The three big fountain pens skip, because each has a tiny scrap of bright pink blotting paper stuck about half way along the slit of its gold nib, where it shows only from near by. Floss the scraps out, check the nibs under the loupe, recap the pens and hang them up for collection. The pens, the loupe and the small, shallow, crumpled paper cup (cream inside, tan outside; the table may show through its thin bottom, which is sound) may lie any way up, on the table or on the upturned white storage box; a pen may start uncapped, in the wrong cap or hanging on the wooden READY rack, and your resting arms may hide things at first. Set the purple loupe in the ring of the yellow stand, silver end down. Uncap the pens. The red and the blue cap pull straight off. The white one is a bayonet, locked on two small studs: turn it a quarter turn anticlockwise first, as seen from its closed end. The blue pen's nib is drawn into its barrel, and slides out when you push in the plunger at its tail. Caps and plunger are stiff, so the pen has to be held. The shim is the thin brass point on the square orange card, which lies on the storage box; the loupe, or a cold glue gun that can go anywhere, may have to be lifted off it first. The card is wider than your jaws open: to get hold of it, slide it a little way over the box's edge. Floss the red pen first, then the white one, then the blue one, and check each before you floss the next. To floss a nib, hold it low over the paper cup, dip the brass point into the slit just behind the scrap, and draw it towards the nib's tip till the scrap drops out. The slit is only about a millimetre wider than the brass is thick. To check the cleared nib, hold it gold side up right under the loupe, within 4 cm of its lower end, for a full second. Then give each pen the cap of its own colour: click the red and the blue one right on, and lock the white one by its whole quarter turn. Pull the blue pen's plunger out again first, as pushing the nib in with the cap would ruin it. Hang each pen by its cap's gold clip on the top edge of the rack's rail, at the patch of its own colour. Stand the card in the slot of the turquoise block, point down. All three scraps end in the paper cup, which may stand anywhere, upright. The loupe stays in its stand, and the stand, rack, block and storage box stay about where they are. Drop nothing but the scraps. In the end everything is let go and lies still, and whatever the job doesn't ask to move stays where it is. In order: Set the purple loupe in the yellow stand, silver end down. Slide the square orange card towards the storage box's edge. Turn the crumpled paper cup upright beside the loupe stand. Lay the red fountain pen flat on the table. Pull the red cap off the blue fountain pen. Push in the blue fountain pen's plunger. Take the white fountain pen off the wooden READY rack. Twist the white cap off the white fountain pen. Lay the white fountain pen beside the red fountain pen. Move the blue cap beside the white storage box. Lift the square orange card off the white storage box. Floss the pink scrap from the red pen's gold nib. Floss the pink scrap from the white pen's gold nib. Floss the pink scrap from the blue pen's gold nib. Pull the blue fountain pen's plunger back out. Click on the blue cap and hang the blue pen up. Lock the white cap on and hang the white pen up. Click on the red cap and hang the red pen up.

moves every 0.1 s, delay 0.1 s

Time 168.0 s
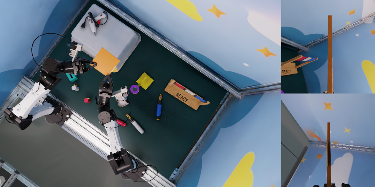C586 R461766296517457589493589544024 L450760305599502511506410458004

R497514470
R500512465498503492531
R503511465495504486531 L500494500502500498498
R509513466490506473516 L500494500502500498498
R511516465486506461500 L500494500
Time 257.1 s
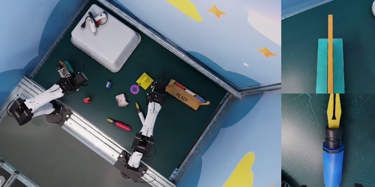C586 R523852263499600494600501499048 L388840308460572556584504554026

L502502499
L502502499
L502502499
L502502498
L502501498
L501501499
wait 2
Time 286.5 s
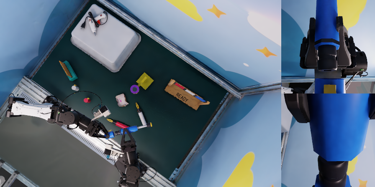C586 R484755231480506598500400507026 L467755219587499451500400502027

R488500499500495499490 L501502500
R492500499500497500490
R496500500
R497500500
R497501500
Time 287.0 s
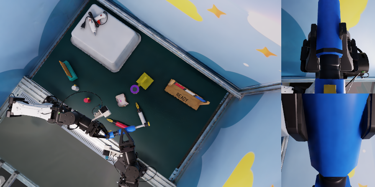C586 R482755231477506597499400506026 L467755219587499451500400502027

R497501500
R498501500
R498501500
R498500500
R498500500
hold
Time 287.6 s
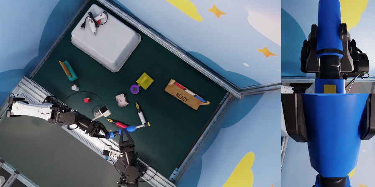C586 R482755231477506597499400506026 L467755219587499451501400502027

R498500500
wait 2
R497500499499498500490 L502501501
R497500499 L505501502
R495500499499497500490 L509501505499501500490
R494500498500496500490 L514502506
R493500497500495500490 L517502507
R496499498500497500490 L516502507
R497498498 L511502506
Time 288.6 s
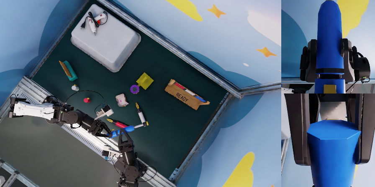C586 R480755231474507596499400507026 L470756220587499450501400503027

R498498498 L508501505
R498498498 L507501504500500500490
R499498499500499499490 L506500503500501500490
R500498499500500499490 L504499501
R501499500 L502498499500502499490
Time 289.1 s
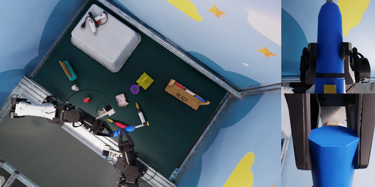C586 R481755231475507597499400507026 L471755220585500448501400503027

L502499500
L502499500
L503499501
L503499501
L503499501
L503499501
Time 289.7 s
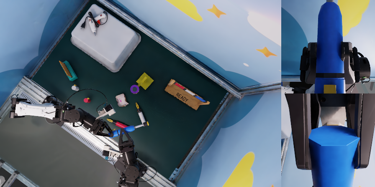C586 R481755231475507597499400507026 L471756220585500448501400503027

L502499500
L501499500
L501499500
hold
hold
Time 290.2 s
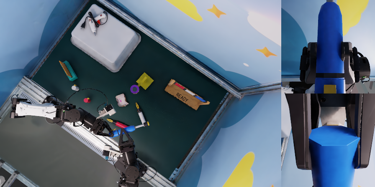C586 R482755231475507597498400506026 L472755221585499447501400503027

hold
L501500500500499500522
L501500500500499500522
L501500500499499500519
R505499501501504500490 L498499501
R507498501501505500490 L496496501
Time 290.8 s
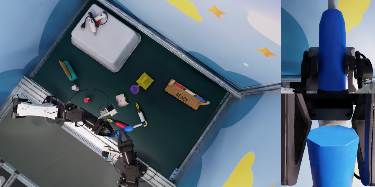C586 R479756230471508595498400508026 L473756220585499447501400503047

R507498502501505500490 L496497501
R507498501501505500490 L496498501
R506498501501504500490 L496498501
R504498500 L491498504
R501498500 L487499506
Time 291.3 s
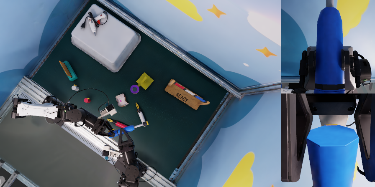C586 R481756231474508596498400508026 L473755221585499448500400503047

R500498499 L478503512
R500498499 L472509516
R502501500500501502490 L467518523503497506507
R505503501500501503490 L464526523506495509507
R521514504498505510490 L464545528512489516505
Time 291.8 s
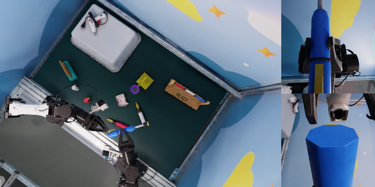C586 R481755230475507597499400507026 L462753228587496452497400504051

R536525508496509517490 L465563532517484523500
R549537511495512526490 L466578537520480530500
R551540512497512531490 L466586542522477534500
R553539512500512534490 L465592545522478538500
R554536512502512535490 L462594547522479540500
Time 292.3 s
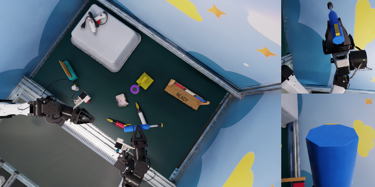C586 R501769234495510599526404511026 L446766239594520472517402488054

R550530513504510532490 L463589544520483540500
R547527513505509530490 L462583539518486538500
R549529513507511530490 L458581538516489540500
R554531512508513531490 L453581540515491541500
R560534512510515532490 L449581541513493544500
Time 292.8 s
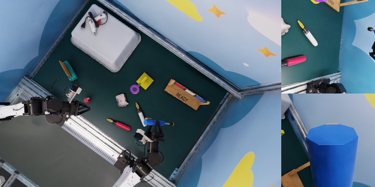C586 R524786239511511599564423501026 L433790255582558500556420478054

R564534512511517533490 L446582539510496545500
R565532511513519531490 L444580535506500546500
R567530510515520530490 L444580533502503547500
R568529509517520529490 L443577530497507546500
R569529508518521529490 L443573528494509544500
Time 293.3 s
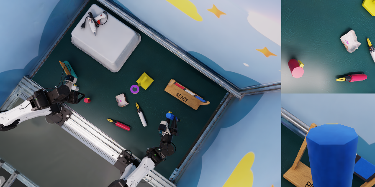C586 R549805245529513595588458479026 L416815274546588515588457481054

R567526509520520527490 L444567525490512540500
R566520511521520525490 L447562521488513538500
R558500518519516516490 L458546513489513529500
R550486522516512509490 L468533504490512522500
R535477521512508503490 L478518497492509513500
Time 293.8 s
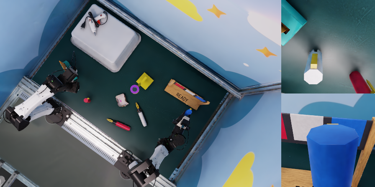C586 R573822251547514587588496453026 L400837286506600504597495478054

R523480519507504501490 L483511494494506509500
R510492512503502501490 L486508491494504507500
R505500507 L487508489494503507500
R503507503 L488508489494502507500
R502508503 L488508489494501507500
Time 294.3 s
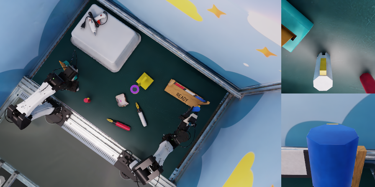C586 R580815256552506585585501448026 L398839288502600504596499473054

R502508503 L489507490494501506500
R502508503 L491505492495501505500
R501506503 L494503494497500503500
R501503502 L497501497
hold
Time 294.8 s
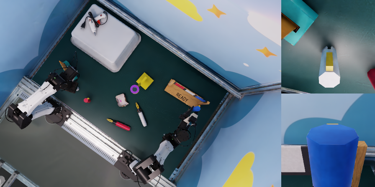C586 R581817256552508585585502448026 L396841286497600499596502472054

hold
hold
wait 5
R503500506
R507499512
R511499521
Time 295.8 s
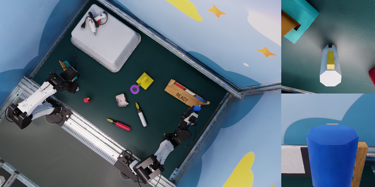C586 R582816258551507585586502448026 L395841285497600499596503472054

R514499525
R513502522
R512504517
R508506509
R506506505
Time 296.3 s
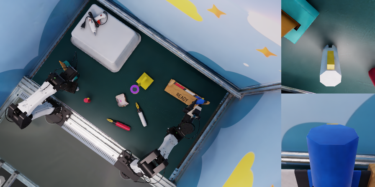C586 R586817267551507586586501449026 L395841285497600499596503472054

R503504502
R501501501
R500500500
hold
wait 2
R501501500
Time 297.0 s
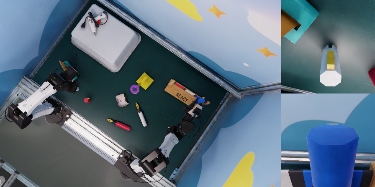C586 R587818267551508585586502448026 L395841285497600499596503472054

R501503500
R501507500500501500490
R501509500
R500511499
R500513499
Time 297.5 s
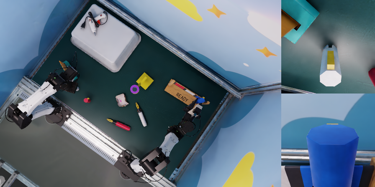C586 R587820267552509585585502448026 L395841285497600499596503472054

R500519498
R499525498
R498526497
R497524497
R497515497
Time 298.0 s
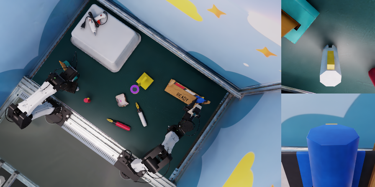C586 R588825268552507585585502448026 L395841285497600499596503472054

R497509497
R497507497
R497507497
R497507497
R497507497
R498506497
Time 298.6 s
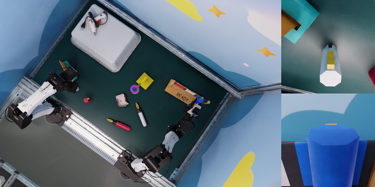C586 R588826268552508585585502448026 L395841285497600499596503472054

R499504498
R499503499
R499502499
R500502499
R500502500
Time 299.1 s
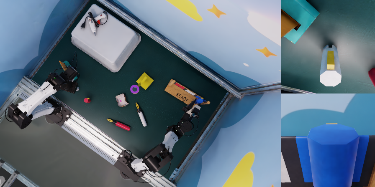C586 R587827267552507585585502447026 L395841285497600499596503472054

hold
hold
R500502500
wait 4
R500502500499500501525
R500502500499500501525
R500501500499500501522
hold
hold
hold
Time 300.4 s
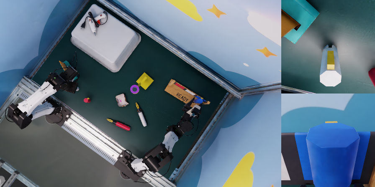C586 R587828267552509585585502447049 L395841285497600499596503472054

R500498500
R500497500
R498497497
R497497495
R491496486
R486492478
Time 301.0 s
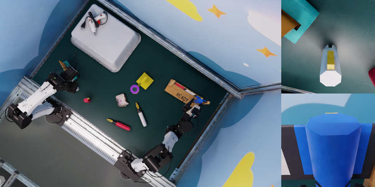C586 R586830266552511585585503447049 L395841285497600499596503472054

R477487473499499499500
R474479471498498498500
R459484476489494501505
R446498480478489506505
R439512485470486510500
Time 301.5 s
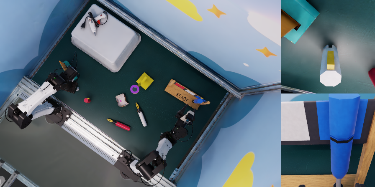C586 R574829255550522584586502449054 L395841285497600499596503472054

R435524488466484512500
R427540486458481513500
R422546482452479514500
R420541479449476511500
R419535474448474508500
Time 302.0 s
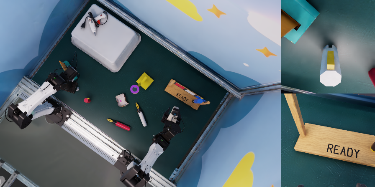C586 R550836253527560576595496469054 L395841285497600499596503472054

R419535468446472505500
R419536464445470503500
R423537461445469501500
R426537459444468500500
R443528460453474499500
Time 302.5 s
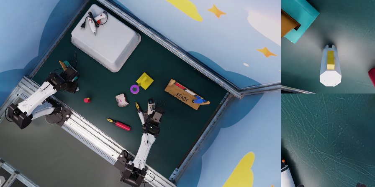C586 R518847249502594533599493513054 L395841285497600499596503472054

R458517465462479498500
R480507471476488498500
R494500479486494498500
R501498485492497499500
R501497490494498500500
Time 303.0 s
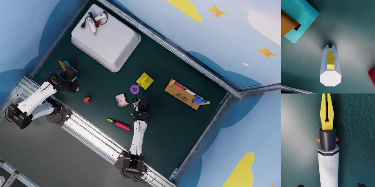C586 R504853242500600499594500535054 L395841285497600499596503472054

R501497493496498500500
R500497494496499500500
R500498495497499500500
R500499497
R500500498
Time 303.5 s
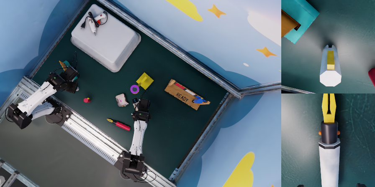C586 R504852240501600496593501536054 L395841285497600499596503472054

hold
hold
hold
hold
R500506501 L500505499500501500494
R500511501 L501511498500501500494
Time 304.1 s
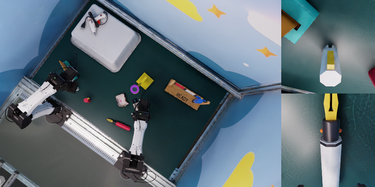C586 R504852240501600494593501536054 L395841285497600499596503472053

R500523500 L501523497
R500534498 L500534495499502501500
R500536496 L499536496
R500532499 L502532498
R501523502 L503525500
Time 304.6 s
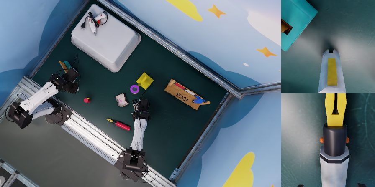C586 R503861239500600492593503536054 L395849284496600498596503471049

R501518503 L502521500
R501513501 L501515499
R500510499 L500512498
R500507498 L499509497
R500506496 L498508496
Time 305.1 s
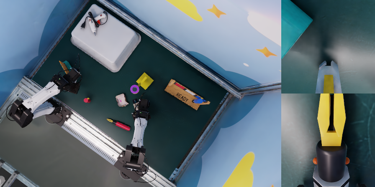C586 R504865240501600495593501536054 L396853286498600500596502471049

R500506495 L497508495
R499506495 L496508494
R499504496 L497506495
R500503497 L498503497
R500503497499500500460 L500501499500500500460
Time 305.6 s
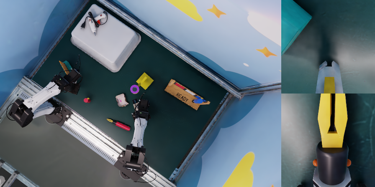C586 R504866240501600495593501536054 L396855284497600498596503471049

R500503497499500500460 L500501500500500500460
R499503497499500501464 L500500500500500500470
R498503496499500501475 L500500500500500500475
R498503495499500501475 L500500500500500500475
R498503495498500501475 L500500500500500500475
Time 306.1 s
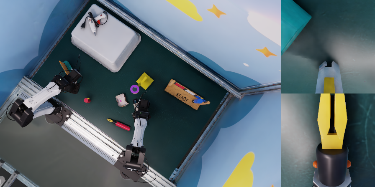C586 R504866240502600496593500537026 L396855284497600498595503470027

R498503495
R498503495
R498503495
R498503495
R498503495
R498503495
R498503495
R498503495
R498503495
R498503495
R498503495
R498503495
R498503495
R498496495 L500493500
R498489495 L500486500
R498471498502499501490 L502469500502499499490
R497453501506497500490 L505451500504497497490
R496431513519493497490 L513434499510493491490
R495415525532489495490 L516426495513489488490
R493409531541485492490 L517424490514486484490
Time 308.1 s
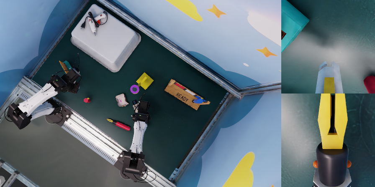C586 R504856240503600502592496539026 L400842285503600505596499472027

R490411532544483490490 L518423490514483482490
R489416532544482488490 L518424492513481478490
R490417535545482487490 L519423494512479476490
R491413539548483485490 L520422495509479473490
R491408541550484484490 L521421496508479471490
